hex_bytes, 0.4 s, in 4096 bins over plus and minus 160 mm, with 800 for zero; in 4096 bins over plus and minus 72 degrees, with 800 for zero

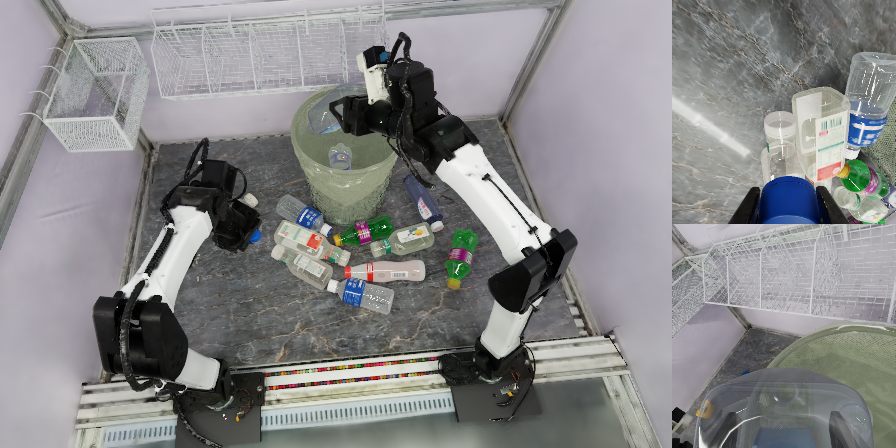R 6 551 575, -66 35 66, 75 38 55, 56. L -210 788 410, 22 95 23, 50 -31 81, 30. Camera 940, -2 87 49, 100 2 0

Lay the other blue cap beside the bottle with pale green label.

69C8AC99D8196D97B6D328F87CD9358CA89D82FFFF
